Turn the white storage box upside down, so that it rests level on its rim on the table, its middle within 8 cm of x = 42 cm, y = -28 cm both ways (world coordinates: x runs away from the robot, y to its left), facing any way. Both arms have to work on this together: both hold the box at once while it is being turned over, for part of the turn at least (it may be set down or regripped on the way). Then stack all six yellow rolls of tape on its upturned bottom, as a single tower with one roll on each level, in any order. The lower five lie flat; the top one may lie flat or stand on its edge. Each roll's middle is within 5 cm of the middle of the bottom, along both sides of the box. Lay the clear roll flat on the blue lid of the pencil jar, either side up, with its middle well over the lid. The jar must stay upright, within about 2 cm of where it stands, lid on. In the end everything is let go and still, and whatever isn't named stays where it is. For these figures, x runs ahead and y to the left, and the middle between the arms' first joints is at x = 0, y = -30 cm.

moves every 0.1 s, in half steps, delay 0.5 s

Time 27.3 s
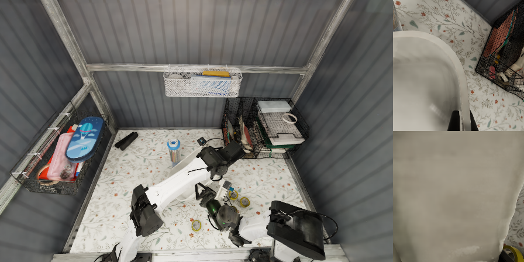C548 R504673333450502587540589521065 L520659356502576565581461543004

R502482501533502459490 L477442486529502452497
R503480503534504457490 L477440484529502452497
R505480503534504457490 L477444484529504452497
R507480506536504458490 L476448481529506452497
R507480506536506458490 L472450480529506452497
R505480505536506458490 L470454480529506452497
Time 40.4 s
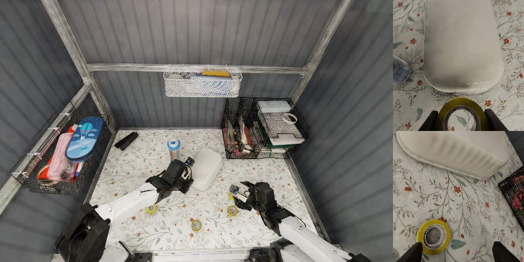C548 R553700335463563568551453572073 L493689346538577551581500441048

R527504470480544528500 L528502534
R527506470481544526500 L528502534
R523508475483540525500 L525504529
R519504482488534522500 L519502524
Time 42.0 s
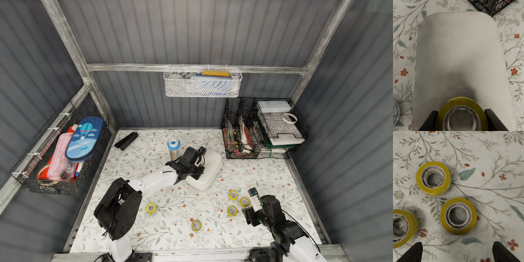C548 R566708318480579559594498534073 L505692363538578550580500440048

R493482517511502505500
R495484513509500504500
R497488512508500502500
R498492508
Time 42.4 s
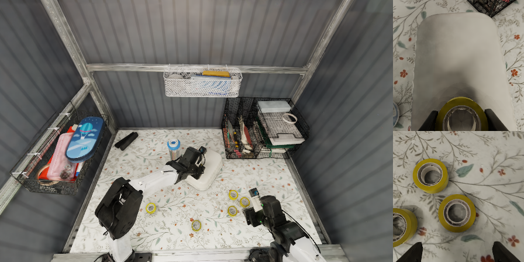C548 R566708318481579558595499532073 L506692363538578550580500440048

R499498504
hold
hold
hold
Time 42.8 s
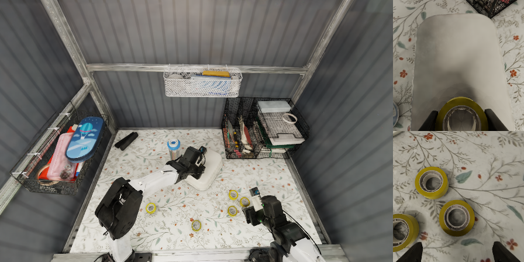C548 R566706319480576561595500531073 L506692363538578550580499441048

R491498527508498502500 L516504519
R479494557517498507500 L535506534502502501490
R479494555517498507500 L533506533
R483502543514498504500 L526512526502502499490
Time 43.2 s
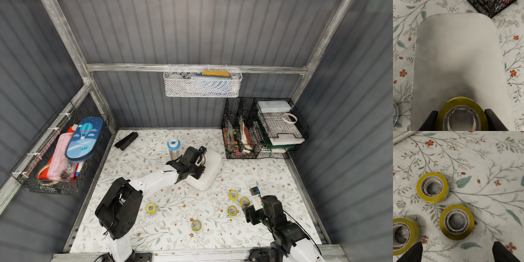C548 R565706320479575563595500531073 L506692363538578550581499441048

R488508532510498503500 L521514522
R490518522506498502500 L520516520
R494526515500498500500 L516516517
R496524509 L509514506
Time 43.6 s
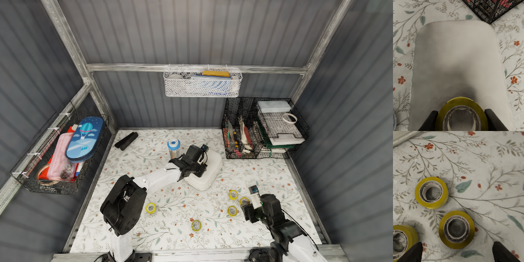C548 R564707323479574563595500531073 L509692367538578550581499441048

R496514509502498501500 L505512505
R496512507500498500500 L503506505
R497510505 L499508502502500499490
R498510499498498499492 L497512497500500500525
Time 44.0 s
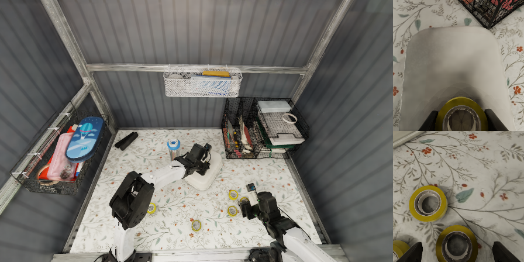C548 R563711326479574564595500531073 L513696370538578550580499440048

R499508496498498499492 L497514497498500501525
R501506496497498497489 L497512497498500501522
R501504496497498497493 L497512497
R499504496 L497510497
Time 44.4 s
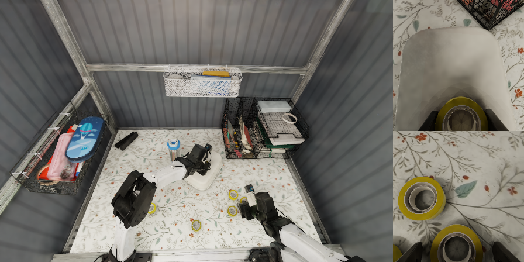C548 R563715326479576562595500531073 L514696371538577550580499440048

R501504496 L497508497
R501504496 L497508497
R501504496 L497508497
R501504496496498499460 L490498489
